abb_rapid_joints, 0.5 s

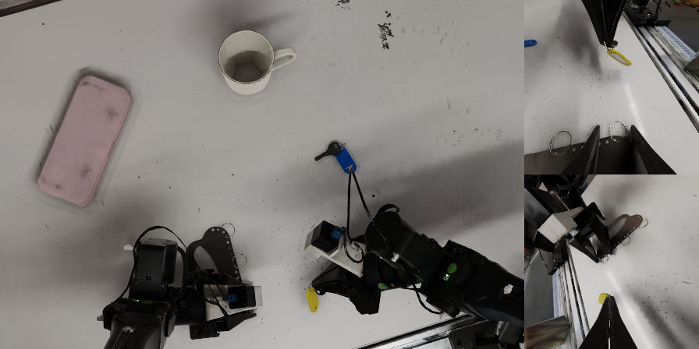R joints 41 78 24 7 -33 10, 165 -33 68, 5 79 -61, 73 -45 -52, 2. L joints -22 98 30 -9 54 71, 172 87 16, -20 -78 -59, -98 19 7, 39. Camera 189 55 1197, 14 -4 -99, -29 -96 0
T_ROB_R: MoveAbsJ [41.3,77.9,23.5,7.0,-32.9,9.5], vmax, fine, tool0;
T_ROB_R: g_MoveTo 1.9;
T_ROB_L: MoveAbsJ [-21.8,98.5,29.8,-9.1,53.6,70.8], vmax, fine, tool0;
T_ROB_L: g_MoveTo 39.0;

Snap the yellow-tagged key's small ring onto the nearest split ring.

T_ROB_R: MoveAbsJ [41.7,78.8,23.7,8.0,-32.3,10.0], vmax, fine, tool0;
T_ROB_R: g_MoveTo 0.0;
T_ROB_L: MoveAbsJ [-22.4,98.7,31.4,-10.0,56.0,72.7], vmax, fine, tool0;
T_ROB_L: g_MoveTo 40.0;
